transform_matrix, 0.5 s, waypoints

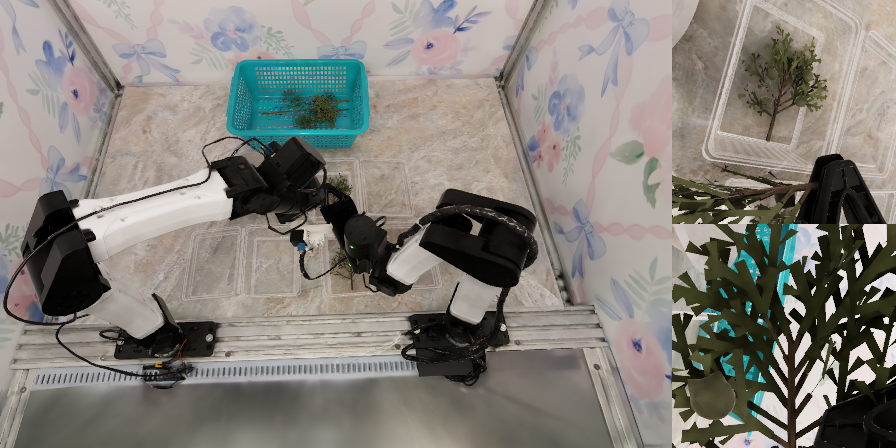R 276 -41 138, 93 35 -8, 0 23 97, 7. L 250 -6 154, 46 -34 -82, 26 -83 49, 13. Camera -169 -39 838, 46 -2 -89, -4 -100 0
right matrix: -0.361 -0.003 0.933 0.276 0.908 0.225 0.352 -0.041 -0.211 0.974 -0.079 0.138; gripper: 0.007
left matrix: 0.851 0.258 0.457 0.250 0.435 -0.834 -0.339 -0.006 0.294 0.487 -0.822 0.154; gripper: 0.013

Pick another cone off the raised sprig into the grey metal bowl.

right matrix: -0.347 0.001 0.938 0.278 0.912 0.233 0.338 -0.043 -0.219 0.972 -0.082 0.137; gripper: 0.000
left matrix: 0.865 0.246 0.437 0.174 0.420 -0.832 -0.363 -0.002 0.274 0.497 -0.823 0.201; gripper: 0.000
